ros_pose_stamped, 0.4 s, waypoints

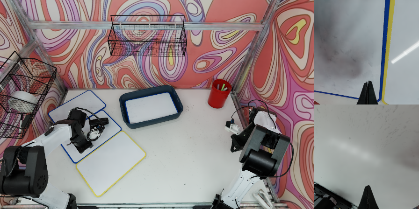R 263 -420 71, -10 29 -95, 29 -90 -31, 0. L 294 308 47, 17 8 -98, -73 -66 -18, 0. Camera -140 -53 883, 65 0 -76, 0 -100 0
right_pose: {position: {x: 0.2630, y: -0.4201, z: 0.0708}, orientation: {x: -0.976, y: -0.154, z: 0.028, w: 0.154}}
right_gripper: {position: 0.0000}
left_pose: {position: {x: 0.2943, y: 0.3079, z: 0.0466}, orientation: {x: -0.909, y: 0.406, z: -0.061, w: 0.071}}
left_gripper: {position: 0.0000}

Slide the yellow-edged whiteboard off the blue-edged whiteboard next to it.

right_pose: {position: {x: 0.2629, y: -0.4203, z: 0.0706}, orientation: {x: -0.976, y: -0.154, z: 0.028, w: 0.154}}
left_pose: {position: {x: 0.2645, y: 0.3161, z: 0.0308}, orientation: {x: -0.917, y: 0.394, z: -0.024, w: 0.047}}
